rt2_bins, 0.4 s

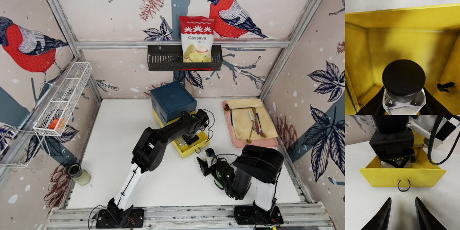R 272 -87 40, 83 44 -34, 47 -88 1, 49. L 381 -14 52, 28 3 -96, -82 -52 -26, 47. Camera -133 85 883, 64 -2 -77, -2 -100 1

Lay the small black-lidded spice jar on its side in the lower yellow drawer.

0 128 128 128 128 128 128 124 128 128 128 128 128 128 139
